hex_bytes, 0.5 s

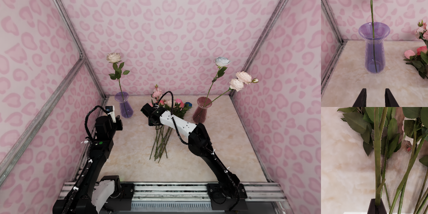R -40 795 528, -1 88 48, 100 0 2, 2. L -272 645 463, -3 38 93, 100 0 4, 26. Camera 885, -1 77 64, 100 2 0

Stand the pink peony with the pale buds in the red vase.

BC78DA27F824CFD7DBFFF800800800800800800B83
